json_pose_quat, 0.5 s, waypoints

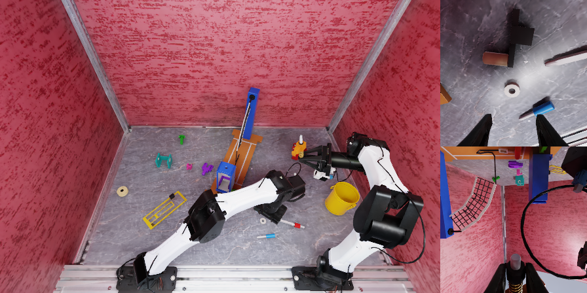R 343 -249 268, 30 92 -27, -95 31 1, 19. L 204 -130 71, 1 -1 -100, -61 -80 0, 48. Camera -127 61 893, 64 -1 -77, 0 -100 1
{"right": {"position": [0.343, -0.249, 0.268], "rotation": [0.489, -0.465, 0.646, 0.357], "gripper": 0.019}, "left": {"position": [0.204, -0.130, 0.071], "rotation": [0.002, 0.948, -0.319, 0.007], "gripper": 0.048}}

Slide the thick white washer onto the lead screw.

{"right": {"position": [0.342, -0.250, 0.272], "rotation": [0.491, -0.465, 0.646, 0.354], "gripper": 0.000}, "left": {"position": [0.207, -0.129, 0.057], "rotation": [-0.002, 0.950, -0.312, 0.003], "gripper": 0.049}}
